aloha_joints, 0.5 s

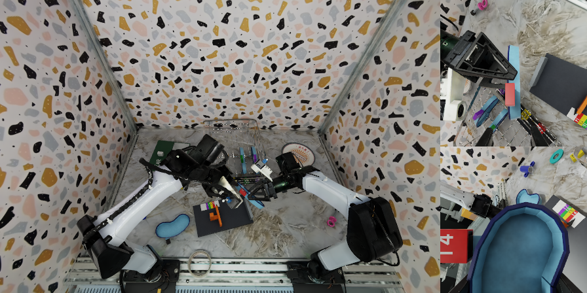R joints 19 90 57 -39 -71 -16, 228 -59 185, -21 92 -32, 63 -12 -76, 69. L joints -42 84 89 -63 26 97, 205 20 281, 7 -65 -76, -53 62 -58, 31. Camera -110 67 870, 64 -1 -77, 1 -100 2
[-0.736, 1.463, 1.550, -1.101, 0.456, 1.685, 0.34, 0.331, 1.572, 1.003, -0.684, -1.235, -0.272, 0.74]

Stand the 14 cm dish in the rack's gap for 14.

[-0.810, 1.553, 1.467, -0.934, 0.413, 1.612, 0.34, 0.331, 1.572, 1.003, -0.684, -1.234, -0.272, 0.59]
